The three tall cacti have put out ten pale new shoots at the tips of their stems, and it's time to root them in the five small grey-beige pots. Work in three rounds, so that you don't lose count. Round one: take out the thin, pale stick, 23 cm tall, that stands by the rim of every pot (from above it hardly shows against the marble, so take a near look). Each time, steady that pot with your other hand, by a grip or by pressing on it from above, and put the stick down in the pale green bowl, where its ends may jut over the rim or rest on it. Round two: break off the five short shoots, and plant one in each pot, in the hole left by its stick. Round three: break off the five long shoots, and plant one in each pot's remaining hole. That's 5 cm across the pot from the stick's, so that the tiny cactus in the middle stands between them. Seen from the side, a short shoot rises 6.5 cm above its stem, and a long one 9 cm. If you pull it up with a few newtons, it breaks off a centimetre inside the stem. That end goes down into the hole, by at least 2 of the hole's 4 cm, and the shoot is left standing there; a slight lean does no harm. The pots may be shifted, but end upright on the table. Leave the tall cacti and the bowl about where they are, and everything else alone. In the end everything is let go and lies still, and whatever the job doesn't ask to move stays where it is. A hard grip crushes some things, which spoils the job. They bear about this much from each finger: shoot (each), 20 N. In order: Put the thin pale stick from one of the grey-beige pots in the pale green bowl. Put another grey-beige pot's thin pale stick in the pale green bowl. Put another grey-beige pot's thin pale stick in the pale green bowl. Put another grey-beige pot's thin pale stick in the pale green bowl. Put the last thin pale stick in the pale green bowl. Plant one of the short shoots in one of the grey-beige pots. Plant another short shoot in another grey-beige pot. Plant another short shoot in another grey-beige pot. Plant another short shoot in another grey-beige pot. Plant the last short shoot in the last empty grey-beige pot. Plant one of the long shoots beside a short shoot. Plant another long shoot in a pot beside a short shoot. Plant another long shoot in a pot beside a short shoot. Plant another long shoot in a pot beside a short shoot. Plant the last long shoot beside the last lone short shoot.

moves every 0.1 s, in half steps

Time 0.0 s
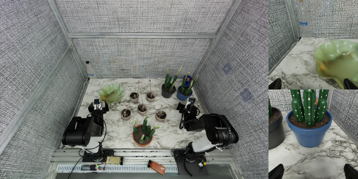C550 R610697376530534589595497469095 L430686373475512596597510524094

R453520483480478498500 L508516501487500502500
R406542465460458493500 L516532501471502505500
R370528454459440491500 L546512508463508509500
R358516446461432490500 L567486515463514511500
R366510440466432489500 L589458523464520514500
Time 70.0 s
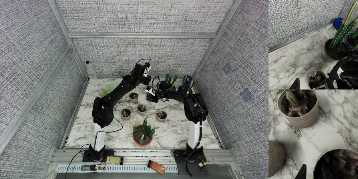C550 R533704395436572526543506590024 L530653407554554564581490442039

L497494495
L499494496
L499494496
L499490497
L499490497
L497490497
L497492497
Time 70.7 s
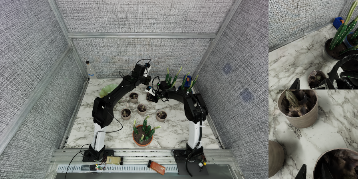C550 R533704395436572526543506590024 L530654407554555564581490442039

L499492497
L499494497
hold
hold
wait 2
R500498500500500500495 L501502503501500498500
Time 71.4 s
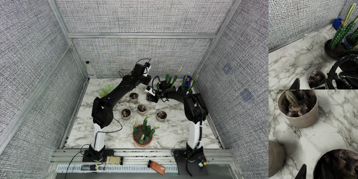C550 R533704395436572526543506590023 L529652406554554565580490441039

R500496500500500500495 L504504506501500496500
R500498500500500500490 L506524508
R500496500500500500490 L508540513500500494500
R500496500500500500492 L515548519
R500498500500500500495 L520544530500500494500
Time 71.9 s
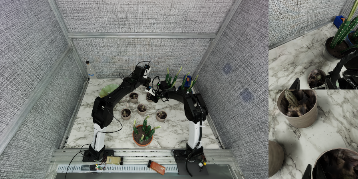C550 R533704395436573526544506590008 L530657407554554565581489442039

R499498497500500500495 L528540538
R499498497499498502495 L534556545499500497500
R499498497497498501495 L537566548
R499498497 L536562545
L527540532
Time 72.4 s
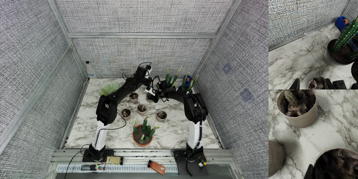C550 R533704395437573526544506590005 L534663413554554565581488442039

R498498499499498502505 L521520519
L517512514
L515514511
L513522511498502499495
L511526510498502499495
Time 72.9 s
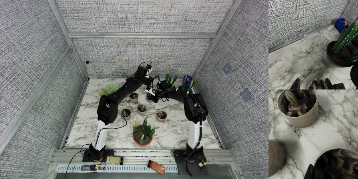C550 R533704395437573525544506590005 L535662413555553565581488442036

L511526510498502499490
L511526512498500499490
L510524509498500499490
L508522507497500501490
L505510504498502499490
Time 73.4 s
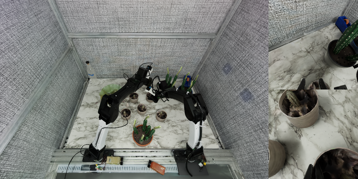C550 R533704395436573525543507590005 L536666414554554565581488442018

L504498501501502498490
L502492501501500498492
L500494500502500501494
L498494499502500501495
L498498499500500500495
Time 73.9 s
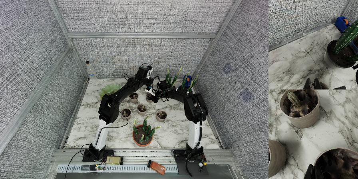C550 R533704395436573525543507590005 L536666415555553564580487442007

L498498499500500500495
L498498499500500500495
L498498499500500500505
L496490499
L495484496497500501500
L491478495497500503500
L487474494494500504500
R504508499 L485472493494500504500
